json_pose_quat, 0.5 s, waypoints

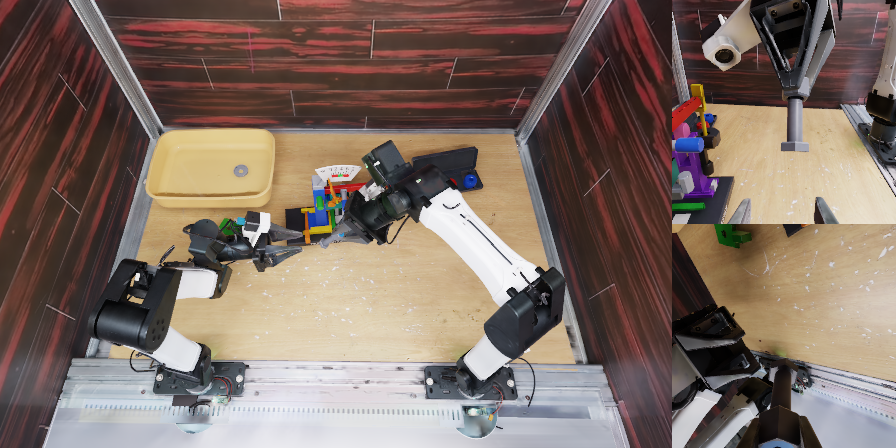R 252 -10 247, -3 66 -75, -35 -71 -61, 21. L 255 86 200, 9 -99 4, -100 -9 4, 35. Camera -137 -15 981, 49 2 -87, 2 -100 -1
{"right": {"position": [0.252, -0.010, 0.247], "rotation": [0.346, -0.921, 0.162, 0.079], "gripper": 0.021}, "left": {"position": [0.255, 0.086, 0.200], "rotation": [0.495, 0.521, -0.458, 0.524], "gripper": 0.035}}

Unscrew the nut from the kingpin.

{"right": {"position": [0.252, -0.009, 0.248], "rotation": [0.351, -0.920, 0.157, 0.079], "gripper": 0.013}, "left": {"position": [0.248, 0.077, 0.205], "rotation": [0.499, 0.504, -0.471, 0.524], "gripper": 0.036}}
